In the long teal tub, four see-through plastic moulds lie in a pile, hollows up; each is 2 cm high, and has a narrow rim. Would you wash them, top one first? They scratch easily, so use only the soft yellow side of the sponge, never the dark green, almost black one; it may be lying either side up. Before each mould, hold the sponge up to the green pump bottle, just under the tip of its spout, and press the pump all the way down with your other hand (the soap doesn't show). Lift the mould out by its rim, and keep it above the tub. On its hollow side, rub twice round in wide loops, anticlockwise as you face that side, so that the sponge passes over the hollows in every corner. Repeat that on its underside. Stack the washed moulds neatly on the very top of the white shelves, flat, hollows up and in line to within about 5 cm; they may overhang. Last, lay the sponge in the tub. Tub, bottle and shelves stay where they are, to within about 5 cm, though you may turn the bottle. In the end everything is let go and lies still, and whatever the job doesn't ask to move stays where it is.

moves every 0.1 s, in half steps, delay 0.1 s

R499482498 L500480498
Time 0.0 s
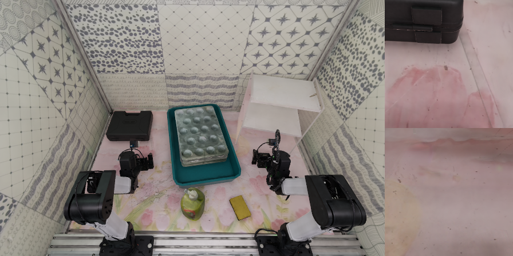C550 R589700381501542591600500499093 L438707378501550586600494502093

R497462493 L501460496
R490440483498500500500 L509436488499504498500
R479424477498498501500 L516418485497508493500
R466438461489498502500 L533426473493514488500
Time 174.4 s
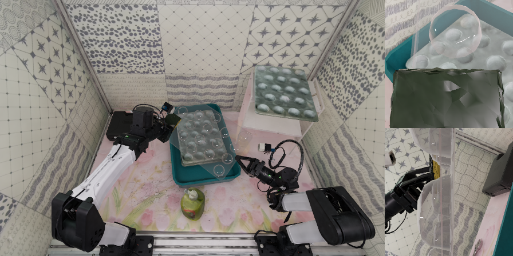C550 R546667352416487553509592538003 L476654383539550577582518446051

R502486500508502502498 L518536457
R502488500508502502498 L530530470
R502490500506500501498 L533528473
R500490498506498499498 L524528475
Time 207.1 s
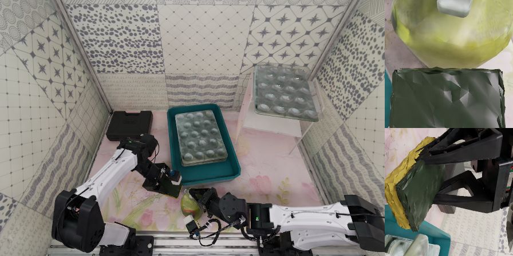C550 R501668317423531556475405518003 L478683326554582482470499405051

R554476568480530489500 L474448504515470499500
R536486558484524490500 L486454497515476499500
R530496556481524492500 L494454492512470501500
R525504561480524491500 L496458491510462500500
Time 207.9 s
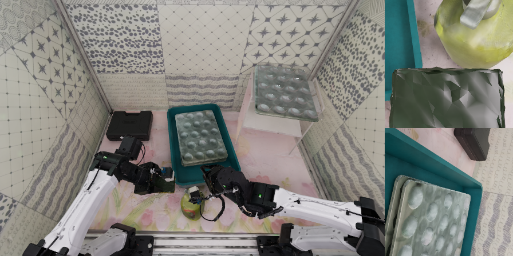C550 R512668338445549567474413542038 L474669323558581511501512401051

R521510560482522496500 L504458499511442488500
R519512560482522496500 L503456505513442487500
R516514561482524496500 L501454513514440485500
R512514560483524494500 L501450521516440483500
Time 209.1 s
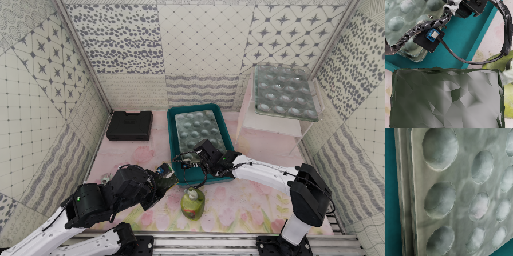C550 R514690365483576562485436575038 L477652319548565558562522424051

R516540520500518492500 L495422546525444463500
R512530519501514494500 L494426542523450462500
R510522519505510497500 L494436535520460468500
R508526516506508499500 L496442528517470471500
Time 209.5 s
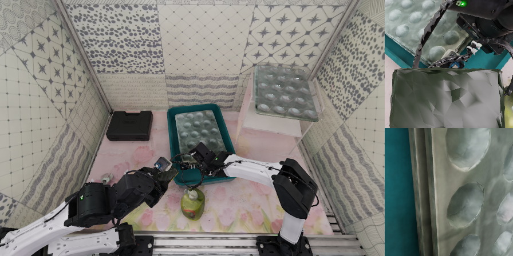C550 R515699366491579560487439578038 L477647322541558571576521439051

R509528514504506499500 L496450524516478477500
R509526514504506499500 L500454518513484478500
R507518516506506499500 L500456516513488480500
R505508514506506499500 L503456515513490480500
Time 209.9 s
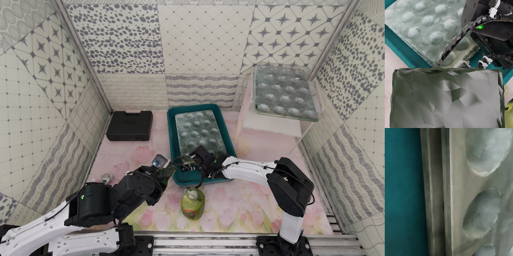C550 R515704366492579560488439578038 L476645323538555575581520444051

R505508514504504499500 L503462513512492484500
R505510514504504499500 L502472509509494488500
R507514512505504497500 L499482504506496493500
R510518511503504497500 L498492501
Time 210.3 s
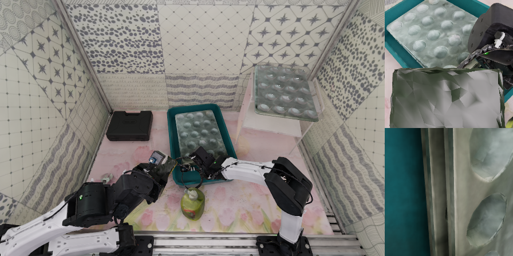C550 R515706367491579561488438578038 L477641325538549578584517448051

R508512510503504497500
R508504510505504497500
R508498510505504497500
R508498510505504497500 L500504500
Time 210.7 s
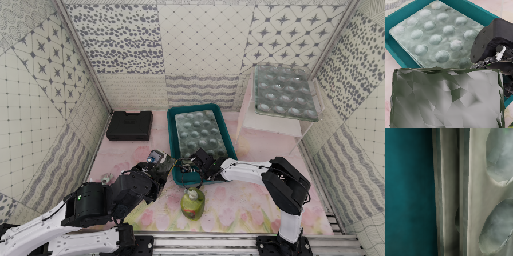C550 R515708367491579561488439578038 L477639325538547579585516450051

R508498510503504497500
R508496510503504497500 L500504498
R508498508 L502504499
R506498508 L500504498
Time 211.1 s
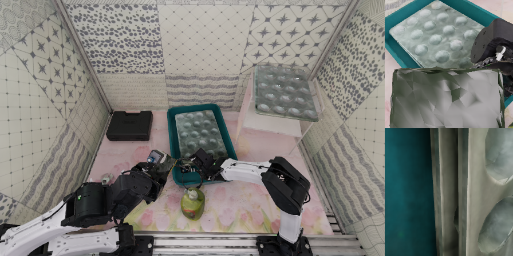C550 R516708367492578562489438578038 L477639325538547579585516450051

R503496505
R499496504 L500504498
R498496501
R498496501
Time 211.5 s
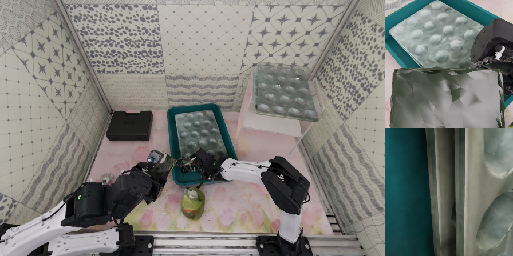C550 R516708368494578562489438577038 L477639325538547579585516450051

R498496501
hold
hold
hold
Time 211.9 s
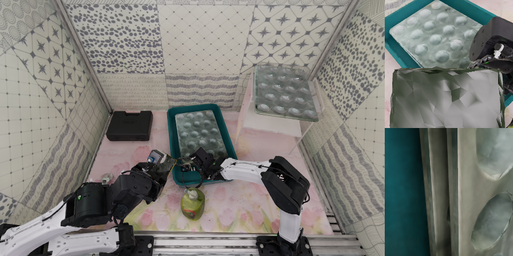C550 R516708368493578562489437577038 L477639325538547579585516449051

hold
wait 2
R503500505
R504502511500496500500
R506502518
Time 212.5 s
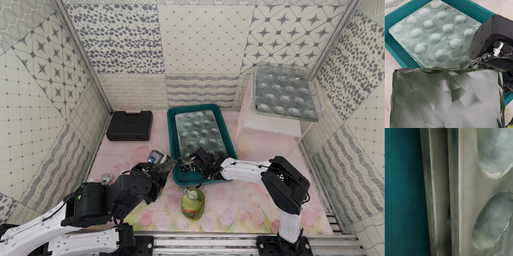C550 R517708368494578562489438577038 L477640325538548579585516449051

R502502519500492502500
R497500520501490502500
R492498519501488504500
R489498514501490504500
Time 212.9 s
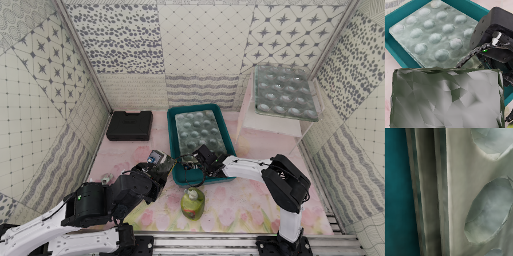C550 R519708371495578562488438578038 L477640325538548579585516449051

R487502513501490504500
R487502513501492504500
R485500513503492505500
R484500515503494505500
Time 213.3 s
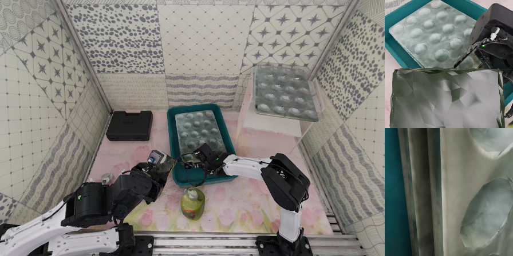C550 R520709373494579561486439578038 L477640325538548579585516449051

R484500517503494505500
R484500515503494507500
R486498509501494506500
R486498505501496504500
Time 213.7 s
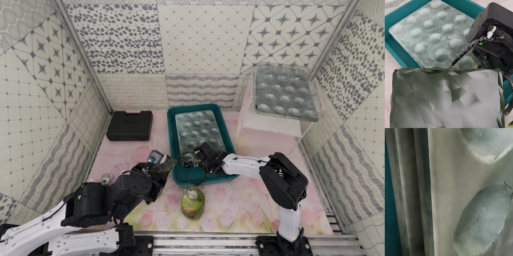C550 R519710375493579561485438577038 L477640325538548579585516449051

R487498503501496504500
R487498503501496504500
R487498501501496504500
R489498502
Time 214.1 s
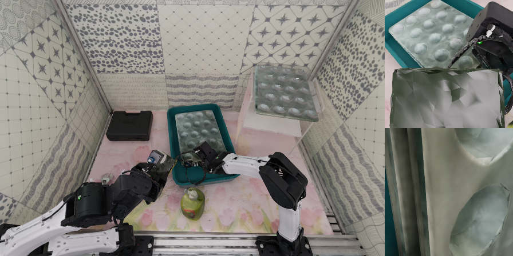C550 R519710375493578562486438577038 L477640325538548579585516449051

R492498500
R496498501
hold
hold
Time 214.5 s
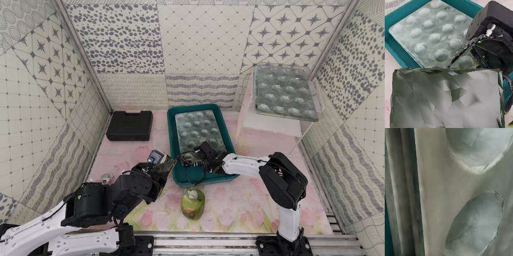C550 R518710376491578562486437577038 L477640325538548579585516449051

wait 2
R500502502
R499504506500498500500
R499504506
R501502504
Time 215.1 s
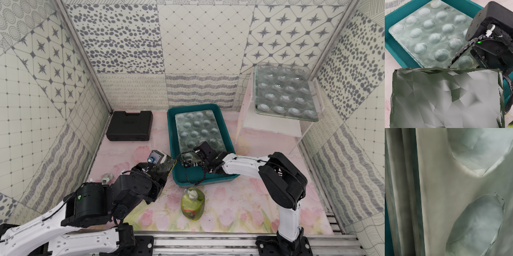C550 R518710376490578562485437577038 L477640325538548579585516449051

R501502502500498500495
R504504499500500500495
R504504499500500500463
R505506497500500500466
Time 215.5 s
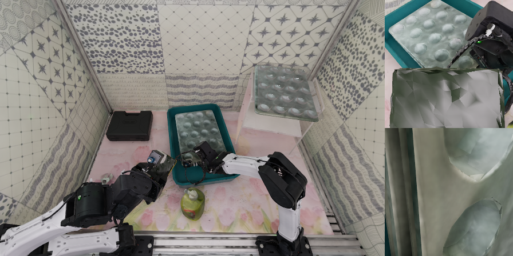C550 R517710376489577562485437576028 L477640325538548579585516449051

R508496492500500498480
R514488485499500496481
R514466483503500497481
R516446483509500498481
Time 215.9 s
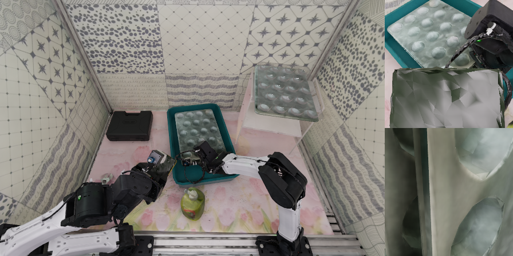C550 R516708377488575565486434574019 L477640325538548579585516449051

R518428486515500499490
R520426486519500498484
R519428490525502498486
R518428494531502499488
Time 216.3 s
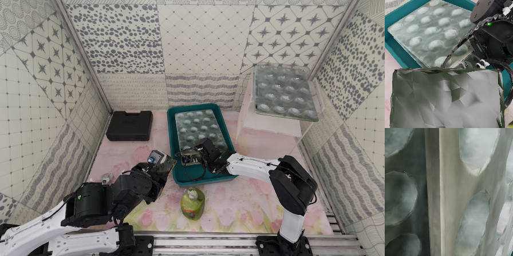C550 R516696378485568572488427567012 L477640325538548579585516449051

R515426499537502500490
R511420505540502503491
R518410502536494502492 L523500514
R524400495532486503493 L545498525
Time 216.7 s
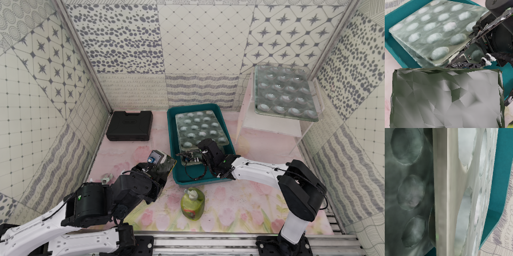C550 R517687379484555582489416553007 L477640325538548579584516449051

R537412484532474503494 L560498533
R542432479536464504495 L560496533
R547460474539460501500 L551486528502502492500
R538460476544458504500 L545480525503502488500
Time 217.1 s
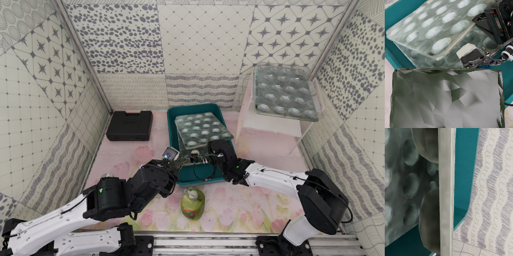C550 R523678376474543586484410540004 L485643329536552578584520449051

R530448470550456506500 L542476524505502489500
R524436467553454509497 L539470526505500489500
R521424462559454512497 L541466526505500489500
R522412460562452515497 L543460527505500489500
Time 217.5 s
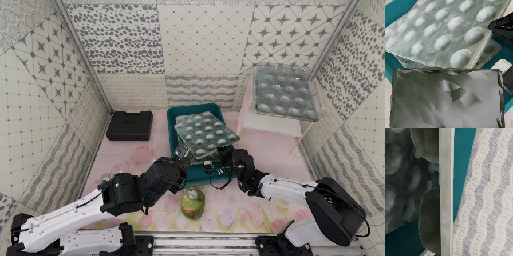C550 R532682372459533585475406525004 L491645333535553577583520448051

R520404458564452517497 L545458527507502487500
R520400451566450518497 L545456527507502487500
R519400445566448518497 L546464531507500487500
R519404437564448515497 L546466531505500487500
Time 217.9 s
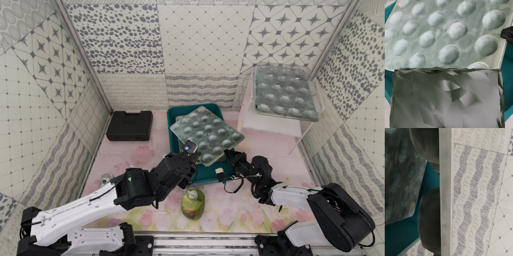C550 R539680367442517579476403503004 L498644336536553577583520448051

R507410446555458513497 L533468524505500489500
R501418445549462510497 L526474522505500489500
R500430447544468506497 L520476521507502487500
R509446447538472505497 L518480521507500489500
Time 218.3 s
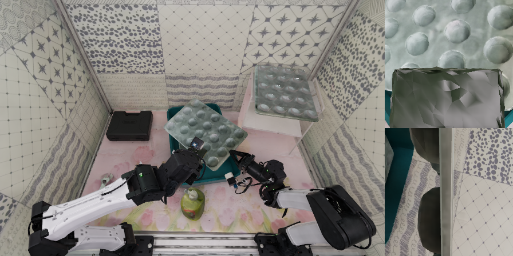C550 R542673362428500569482403481004 L503645339536552577583519448051

R511456455532478503497 L516486518506502491500
R507460461530482503497 L515496516503502495500
R506466465526484502497 L509502514
R508472467524488502497 L509502512
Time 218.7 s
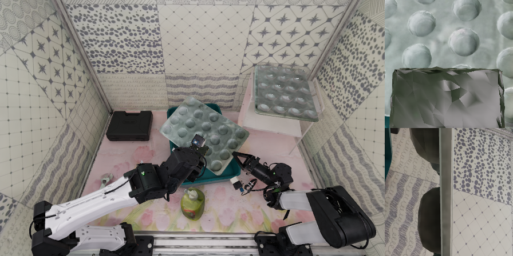C550 R544670358421492561486406469004 L504644341537550578584518448051

R509474469522490501497 L507504512
R509474469522490501497 L507502512503500495500
R510476474520492501497 L507502512503500495500
R507478479516496502497 L506496510
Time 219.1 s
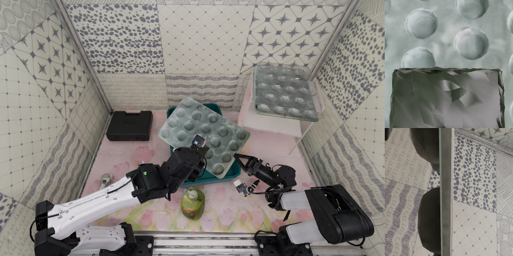C550 R545668355418488556488408462004 L505647342537551578584518448051

R504482484512498501497 L506492510
R503484486510500502497 L504490507
R503486488508500502497 L504492507
R504486491508500502497 L505492505
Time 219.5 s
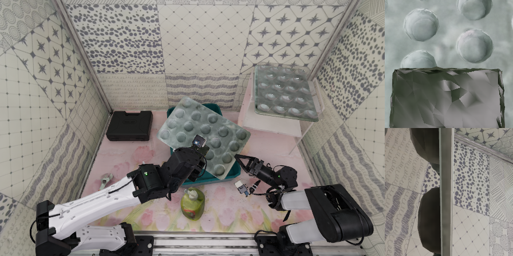C550 R546667354417487554488409460004 L505647343538550578584517448051

R504486493506502501497 L503492505
R503488497506502501497 L503494505
R503490497 L501494504
R502496500 L501496502
